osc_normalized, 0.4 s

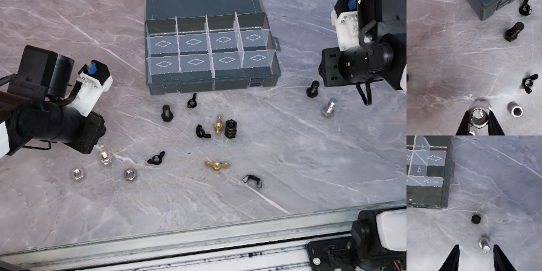R 327 -308 134, 58 -1 -82, 0 -100 0, 40. L 279 157 92, 38 -29 -88, -59 -80 0, 23. Camera -101 6 706, 48 -7 -87, -14 -99 0

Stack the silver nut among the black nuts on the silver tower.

[0.000, 0.000, 0.000, 0.000, 0.000, 0.000, 0.15, -0.118, 0.007, -0.129, -0.006, -0.001, 0.060, 0.61]
